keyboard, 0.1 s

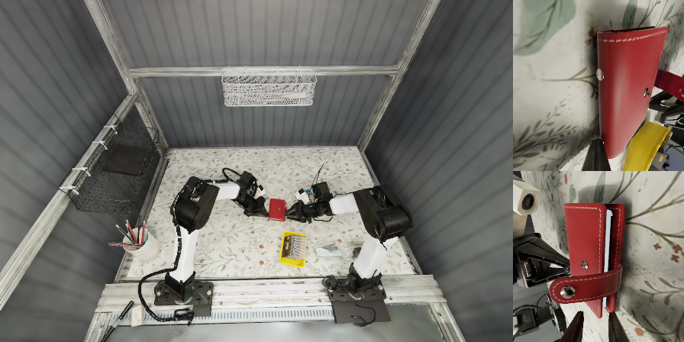R 132 843 445, -80 58 10, 58 81 -7, 19. L 33 860 459, 68 71 -15, 70 -70 -11, 0. Camera 876, -1 77 64, 100 1 0

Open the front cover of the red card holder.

R> r1
